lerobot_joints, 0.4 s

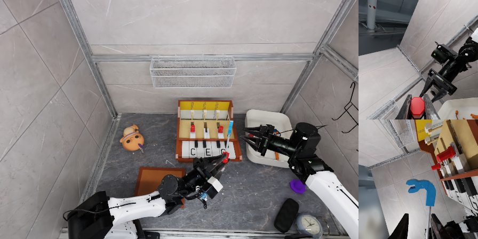R joints 10 71 57 4 -54 102, 329 -114 343, 44 89 -9, -33 6 -94, 31. L joints -57 72 31 72 5 45, 188 -17 383, 39 -76 52, -43 -65 -63, 17. Camera -102 92 877, 67 7 -73, 8 -100 -2
{"right_j1.pos": 9.6, "right_j2.pos": 70.6, "right_j3.pos": 57.0, "right_j4.pos": 4.3, "right_j5.pos": -54.2, "right_j6.pos": 101.7, "right_grip.pos": 33, "left_j1.pos": -57.4, "left_j2.pos": 72.5, "left_j3.pos": 31.3, "left_j4.pos": 72.0, "left_j5.pos": 4.9, "left_j6.pos": 44.8, "left_grip.pos": 18}

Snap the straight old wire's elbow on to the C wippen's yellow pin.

{"right_j1.pos": 17.9, "right_j2.pos": 58.2, "right_j3.pos": 48.2, "right_j4.pos": -8.7, "right_j5.pos": -41.0, "right_j6.pos": 81.4, "right_grip.pos": 34, "left_j1.pos": -55.9, "left_j2.pos": 62.4, "left_j3.pos": 44.2, "left_j4.pos": 36.7, "left_j5.pos": -4.3, "left_j6.pos": 34.2, "left_grip.pos": 0}
